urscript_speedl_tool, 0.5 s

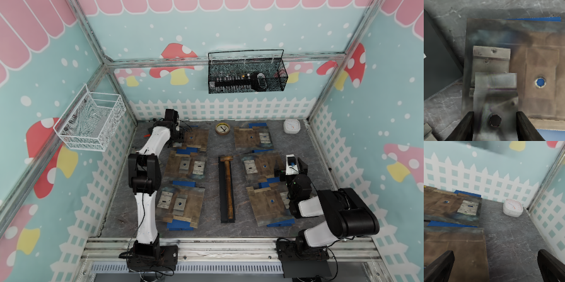R 345 779 462, 7 13 99, 97 -25 -4, 93. L -210 812 639, 2 89 45, 100 0 -5, 48. Camera 906, -2 80 61, 100 2 0

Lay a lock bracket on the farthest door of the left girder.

speedl(in_tool([0.000, 0.000, 0.000, 0.00, 0.00, 0.00]), a=5) # right
rq_move(2) # right
speedl(in_tool([0.016, 0.020, 0.010, -0.01, 0.00, 0.05]), a=5) # left
rq_move(140) # left
